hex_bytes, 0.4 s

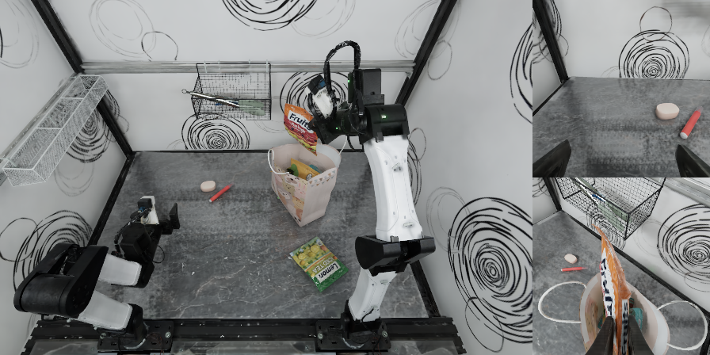R 129 451 558, -45 59 67, 77 -12 62, 11. L -355 745 483, -3 14 99, 100 0 2, 93. Camera 879, 0 77 64, 100 0 0

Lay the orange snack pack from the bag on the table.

7F880681380E803804E72800800800800800800000
